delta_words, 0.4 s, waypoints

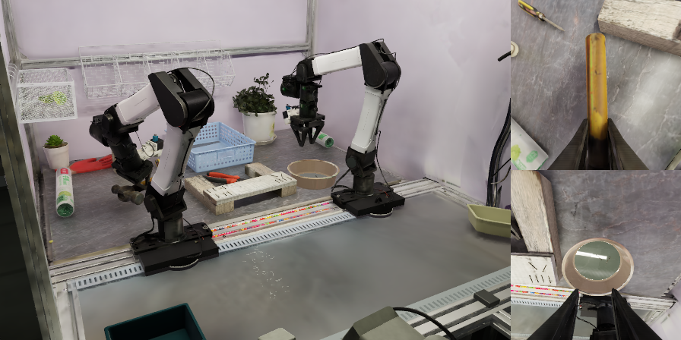R 173 449 1365, 0 100 0, 81 0 59, 45. L -327 497 1122, 11 87 47, 83 18 -52, 26. Camera 587, 0 38 93, 100 0 0

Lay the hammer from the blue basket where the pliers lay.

R right 0 open 1 L right 17 down 48 near 21 tipnear 3 cw 3 tipright 5 close 26
